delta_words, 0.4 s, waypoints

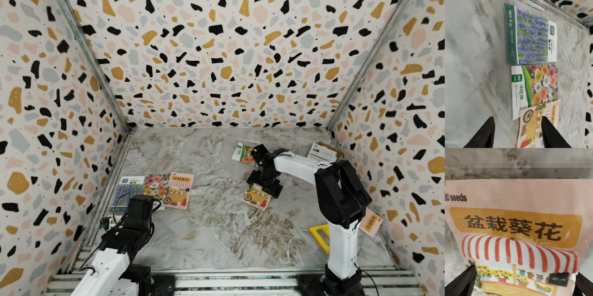R 186 780 407, -2 100 2, 85 3 -53, 94. L -284 703 269, -33 74 58, 1 -62 79, 49. Camera 795, 1 77 64, 100 -1 0

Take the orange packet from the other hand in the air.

R left 3 down 3 away 3 tipnear 1 tipright 1 close 26 L right 26 up 18 away 30 tipaway 1 cw 16 tipleft 11 open 1
